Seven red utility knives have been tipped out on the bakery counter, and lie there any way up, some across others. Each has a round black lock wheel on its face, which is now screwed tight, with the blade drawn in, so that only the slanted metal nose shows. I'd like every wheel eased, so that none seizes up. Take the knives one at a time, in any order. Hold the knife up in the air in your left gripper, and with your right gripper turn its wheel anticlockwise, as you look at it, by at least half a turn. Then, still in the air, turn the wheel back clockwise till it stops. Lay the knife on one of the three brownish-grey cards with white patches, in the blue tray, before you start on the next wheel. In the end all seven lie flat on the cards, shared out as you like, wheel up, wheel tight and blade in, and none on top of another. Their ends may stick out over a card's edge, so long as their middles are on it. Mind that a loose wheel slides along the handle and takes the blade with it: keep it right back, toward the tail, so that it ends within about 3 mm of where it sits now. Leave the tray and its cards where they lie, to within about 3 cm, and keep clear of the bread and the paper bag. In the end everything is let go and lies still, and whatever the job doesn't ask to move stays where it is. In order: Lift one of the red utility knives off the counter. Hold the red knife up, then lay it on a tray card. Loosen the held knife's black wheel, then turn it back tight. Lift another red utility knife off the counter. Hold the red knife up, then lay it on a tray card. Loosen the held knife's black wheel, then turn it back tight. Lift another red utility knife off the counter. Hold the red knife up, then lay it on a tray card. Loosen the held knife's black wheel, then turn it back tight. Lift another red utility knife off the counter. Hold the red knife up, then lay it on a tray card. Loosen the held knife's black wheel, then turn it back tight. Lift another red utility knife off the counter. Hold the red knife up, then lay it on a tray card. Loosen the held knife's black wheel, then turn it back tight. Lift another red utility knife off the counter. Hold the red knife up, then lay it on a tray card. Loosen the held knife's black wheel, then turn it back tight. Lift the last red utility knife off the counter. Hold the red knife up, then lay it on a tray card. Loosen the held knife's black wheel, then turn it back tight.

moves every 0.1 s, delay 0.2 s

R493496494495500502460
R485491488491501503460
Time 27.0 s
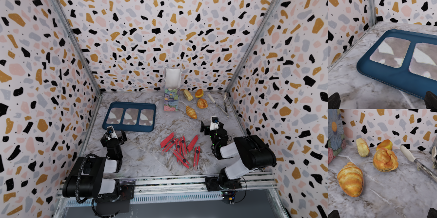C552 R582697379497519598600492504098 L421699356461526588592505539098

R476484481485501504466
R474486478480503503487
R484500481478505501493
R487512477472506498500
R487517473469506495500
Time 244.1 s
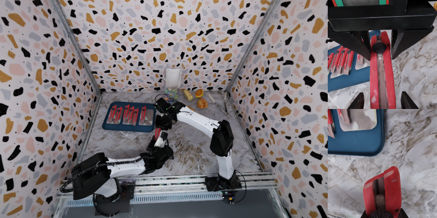C552 R495690358463593509592537489032 L493690344497535594591540489028

R501502500 L499499500500499500473
R501502500 L500499500500500500473
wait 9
R500501499499500499514
R500501499499500499511
R500501499499500499510
L501498501
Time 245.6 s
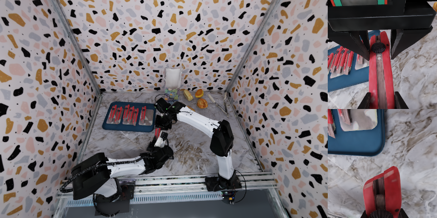C552 R496691358464593508592537489043 L493691344496535593591541488028

R498500502 L501497501
R497500503 L501497501
R497499503 L501497501
R497500502 L501497501
R501494501 L501497501
R505488500 L501497501
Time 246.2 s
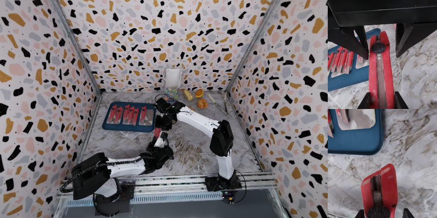C552 R495690358464593508592537489043 L493691344496536593590541488028

R505481505500502500500 L501497501
R505478508500503500500 L501497501
R505484508492520502500 L501498500
R507496505484538502500
R508505500477551503500
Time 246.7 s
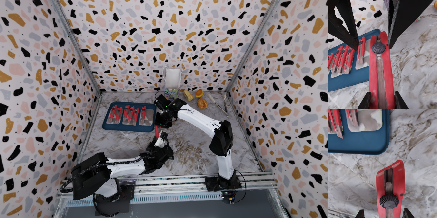C552 R495683360462592511591539486043 L493690344496535594591540489028

R506506499475558504500
R503506500480547504500
R501507501486535503500
R499510501490524502500
R499512502493518502500
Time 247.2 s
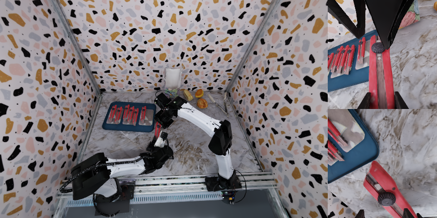C552 R495683360464593509567532433043 L493690344496535594591540489028

R498514502494514501500
R498514501495511501500
R499511500496507500500
R500509499497504500500
R501509499498502499500
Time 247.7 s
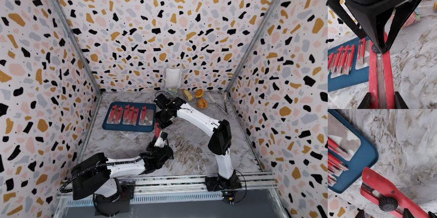C552 R494685360464593510554529421043 L493690344496535594591540489028

R501508499
R501508499
R501508499
R501506499
R501503499
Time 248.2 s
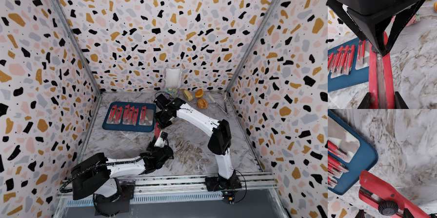C552 R494687360465593509553528420043 L493690344496535594591540489028

hold
hold
hold
R501499499500500500495
R501499499500500500495
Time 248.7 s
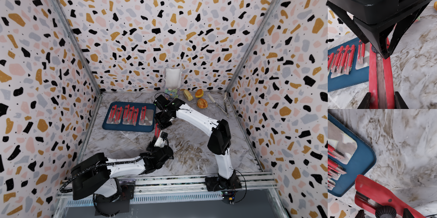C552 R494688360465593509553527420043 L493690344496535594591540489028

R501499499500500500493
R501498500501501500493
R501498500501501500493
R501498500501500500493
R502497500501500500493 L501498501
